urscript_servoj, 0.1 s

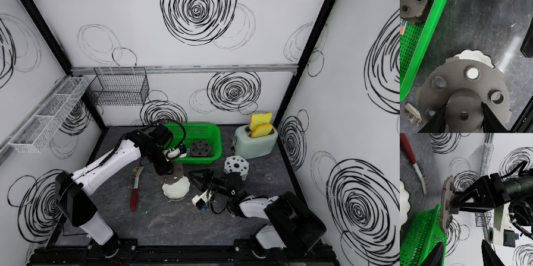R joints 34 78 16 64 -35 -90, 232 -28 193, 35 94 2, -3 -1 100, 47. L joints -37 95 90 -71 9 27, 271 77 187, 10 -26 -96, -90 -44 2, 43. Camera -148 -69 882, 67 1 -74, 0 -100 -1
servoj([0.5905, 1.3629, 0.2811, 1.1174, -0.6093, -1.5649]) # right
rq_move(124) # right
servoj([-0.6405, 1.6613, 1.5721, -1.2337, 0.1491, 0.4664]) # left
rq_move(134) # left

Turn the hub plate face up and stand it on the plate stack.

servoj([0.5949, 1.3547, 0.2864, 1.0515, -0.5962, -1.5650]) # right
rq_move(123) # right
servoj([-0.6386, 1.6126, 1.5955, -1.2328, 0.1820, 0.4761]) # left
rq_move(255) # left
